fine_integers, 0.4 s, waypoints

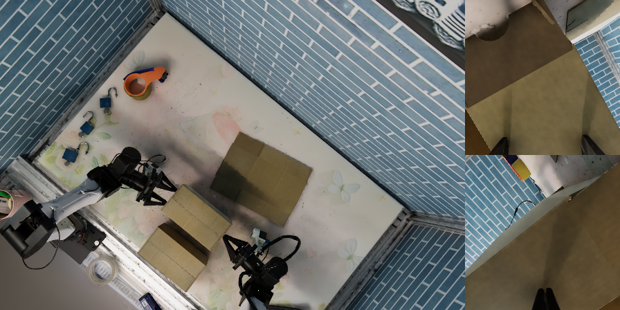R 299 -121 112, 10 98 -15, -60 -6 -80, 0. L 290 111 111, 17 -92 -34, 88 -1 47, 59. Camera 445 -27 1355, 6 5 -100, 62 -79 0
29896,-12083,11177,-16173,6280,3923,0,28975,11114,11132,15985,11326,-5733,5933

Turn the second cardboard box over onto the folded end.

29865,-11760,11339,-16219,6083,3858,0,29715,10840,11515,16000,11176,-5384,6040
